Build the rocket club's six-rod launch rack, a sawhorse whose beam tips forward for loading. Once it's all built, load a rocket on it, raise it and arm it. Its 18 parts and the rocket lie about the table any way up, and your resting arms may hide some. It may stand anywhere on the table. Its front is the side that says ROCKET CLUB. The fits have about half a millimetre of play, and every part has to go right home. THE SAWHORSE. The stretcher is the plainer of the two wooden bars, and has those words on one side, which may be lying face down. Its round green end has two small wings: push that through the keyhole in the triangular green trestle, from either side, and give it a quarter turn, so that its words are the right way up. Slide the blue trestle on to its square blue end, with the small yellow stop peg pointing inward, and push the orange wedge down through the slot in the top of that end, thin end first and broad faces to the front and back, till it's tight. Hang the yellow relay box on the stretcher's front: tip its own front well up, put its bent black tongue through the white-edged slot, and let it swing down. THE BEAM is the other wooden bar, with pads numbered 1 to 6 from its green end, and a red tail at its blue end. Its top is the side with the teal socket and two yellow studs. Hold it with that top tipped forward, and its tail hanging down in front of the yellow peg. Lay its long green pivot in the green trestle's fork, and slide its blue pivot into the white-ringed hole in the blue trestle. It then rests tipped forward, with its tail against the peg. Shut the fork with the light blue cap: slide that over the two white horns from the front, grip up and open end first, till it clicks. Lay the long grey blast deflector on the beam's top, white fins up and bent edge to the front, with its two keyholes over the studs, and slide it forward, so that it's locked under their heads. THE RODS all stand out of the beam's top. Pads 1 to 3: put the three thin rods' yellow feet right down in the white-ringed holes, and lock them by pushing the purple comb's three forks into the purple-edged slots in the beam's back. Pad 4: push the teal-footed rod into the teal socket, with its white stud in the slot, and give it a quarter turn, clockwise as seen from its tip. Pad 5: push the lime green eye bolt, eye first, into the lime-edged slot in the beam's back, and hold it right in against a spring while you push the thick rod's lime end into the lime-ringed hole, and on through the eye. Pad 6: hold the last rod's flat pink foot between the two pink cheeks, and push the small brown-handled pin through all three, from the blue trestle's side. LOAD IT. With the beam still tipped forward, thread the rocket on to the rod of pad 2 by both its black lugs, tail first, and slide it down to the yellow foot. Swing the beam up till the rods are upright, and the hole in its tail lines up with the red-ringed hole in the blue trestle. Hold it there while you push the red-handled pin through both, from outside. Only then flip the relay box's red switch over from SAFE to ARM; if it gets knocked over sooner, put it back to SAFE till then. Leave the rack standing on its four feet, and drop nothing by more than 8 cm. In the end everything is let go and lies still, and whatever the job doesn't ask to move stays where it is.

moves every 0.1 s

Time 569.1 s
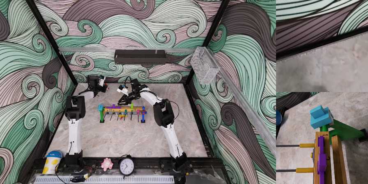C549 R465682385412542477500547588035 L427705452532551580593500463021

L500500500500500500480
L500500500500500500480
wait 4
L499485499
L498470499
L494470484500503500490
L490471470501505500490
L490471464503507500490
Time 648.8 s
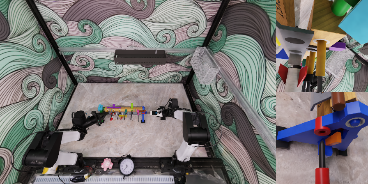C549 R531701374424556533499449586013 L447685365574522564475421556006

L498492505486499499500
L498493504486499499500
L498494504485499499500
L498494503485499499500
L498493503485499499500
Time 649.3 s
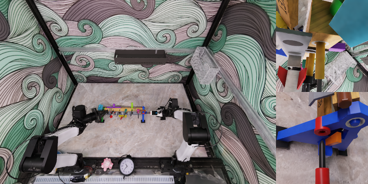C549 R531701374424556533499449586013 L447683367574533559476432569006

L498492503486498499500
L498492503486498499500
L497492503486498498500
L497492504486498498500
L498493505486499498500
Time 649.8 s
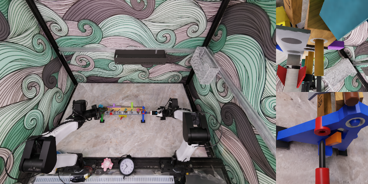C549 R531701374424556533499449586013 L447681369573541554475442578006

L499495504485499498500
L499496504485499498500
L498497503484499498500
L498497503484499498500
L498497503484499498500
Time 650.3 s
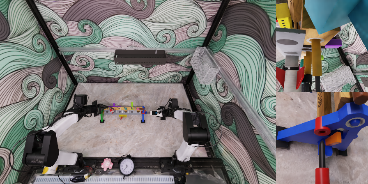C549 R531701374424556533499449586013 L448678373573550546476456586006

L498498502484499498500
L498498502484499498500
L498499501483499498500
L497499501483499498500
L497499501483499498500
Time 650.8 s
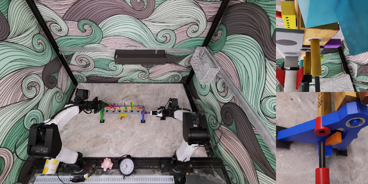C549 R531701374424556533499449586013 L448677376573558537476471592006

L497499501483499497500
L497499501483498497500
L497499501483498497500
L497499501483498498500
L497499501484498498500
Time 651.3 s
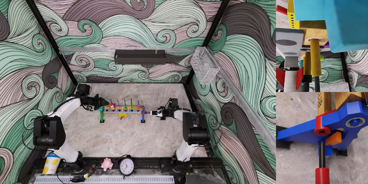C549 R531701374424556533499449586013 L448677379572563527476486596006

L497499500485498497500
L497499499486498497500
L497499499487498497500
L497499499487498497500
L497499499487498497500
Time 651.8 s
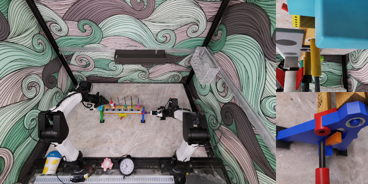C549 R531701374424556533499449586013 L448677381572566520476497597006

L497499498489498497500
L497499496492498497500
L497499495494498497500
L497499495494498497500
L497499496495498497500
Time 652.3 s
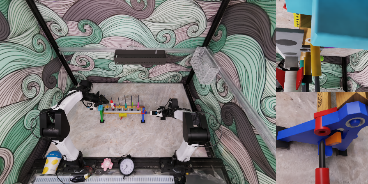C549 R531701374424556533499449586013 L448677381572567518476501597006

L497499496495498497500
L498499497496498497500
L499499497496499498500
hold
hold
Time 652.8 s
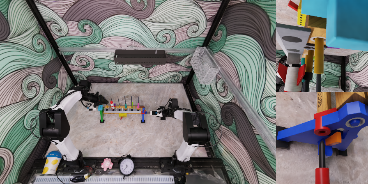C549 R531701374424556533499449586013 L447677380573566516474505597006

hold
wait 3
R498500500
R496500500
R494500501500500501490
R493500501
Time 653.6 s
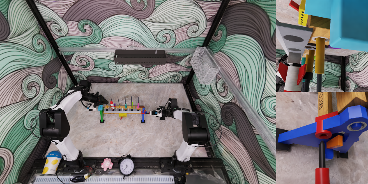C549 R530701374424556532499450586013 L447677380574566516474506596006

R496500502
R498500502
R499500502
R500500502
R500501502
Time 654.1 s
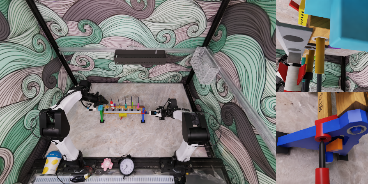C549 R529701374423556532500450586013 L447677380574566516474506596006

hold
hold
hold
hold
hold
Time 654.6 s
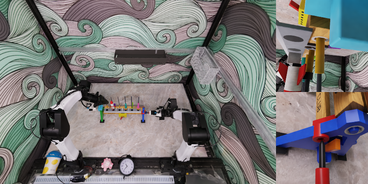C549 R529701374423555533500449586013 L447677380574566516474506596006

R499502499
R499502499
R498502499499499500490
R498501500
hold
hold
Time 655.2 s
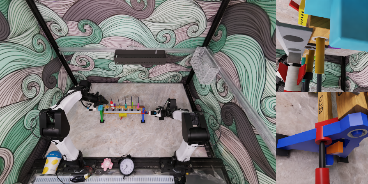C549 R528701374423555532499449586013 L447677380574566516474506596006

R499501501
R498501501
R497501501
R496501501
R495501501
R495501500
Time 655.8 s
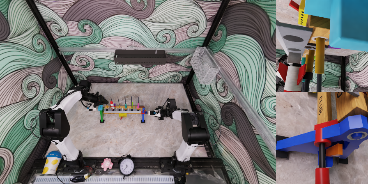C549 R527701374423555532499449586013 L447677380574566516474506596006

R496501500
R497501499
R498501499
R498501499
R498501499
R498501499
R498501499
hold
